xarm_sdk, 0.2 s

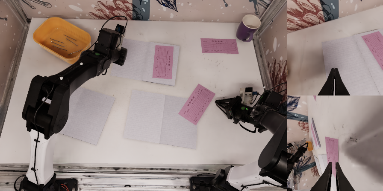R 311 -342 41, 57 56 -61, -39 -46 -79, 7. L 547 59 62, 64 -29 -71, -41 -91 0, 0. Camera -1 -3 854, 39 -4 -92, -2 -100 3
right.set_servo_cartesian([311.3, -342.3, 41.1, -127.4, -2.5, -43.4])
right.set_gripper_position(73)
left.set_servo_cartesian([547.1, 59.1, 62.5, 180.0, -44.5, -24.0])
left.set_gripper_position(0)

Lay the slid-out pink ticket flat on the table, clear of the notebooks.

right.set_servo_cartesian([286.0, -322.6, 30.4, -126.0, 0.5, -36.6])
right.set_gripper_position(70)
left.set_servo_cartesian([547.0, 59.1, 62.4, 180.0, -44.4, -24.0])
